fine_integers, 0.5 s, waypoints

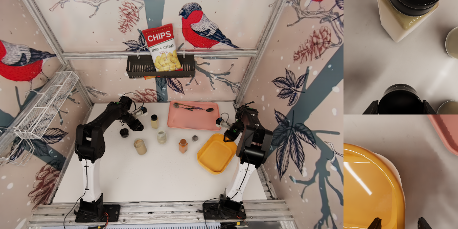R 372 -395 62, 2 22 -97, 75 -65 -13, 36. L 458 149 78, 13 -40 -91, -79 -60 15, 44. Camera -124 -55 883, 65 0 -76, -2 -100 -1
37235,-39524,6193,-26835,-11995,-1681,3602,45786,14888,7807,25217,-12060,4180,4362

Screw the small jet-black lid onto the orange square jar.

37028,-39952,8573,-26565,-11986,-1624,3686,41779,10958,14972,22562,-10179,5666,2868
